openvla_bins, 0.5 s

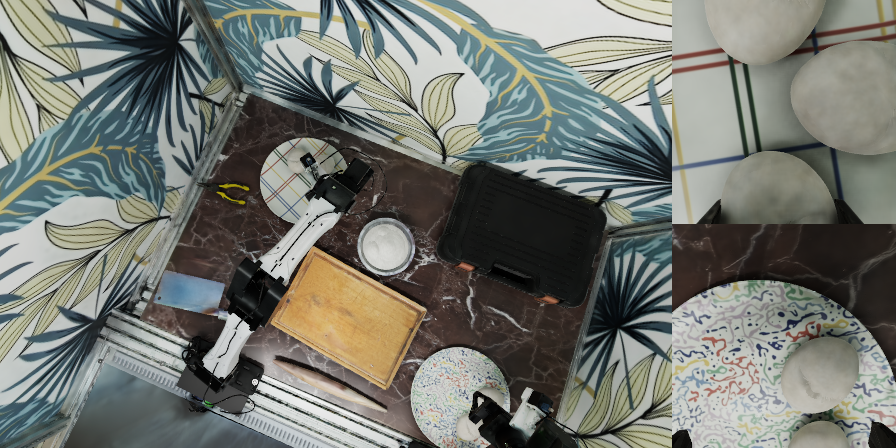R 362 426 756, 11 -13 99, 78 62 0, 90. L -36 -90 905, -24 -21 95, 82 -57 8, 57. Camera 909, 0 -15 -99

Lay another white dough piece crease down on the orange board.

106 106 115 171 118 90 255 132 134 88 127 176 148 132
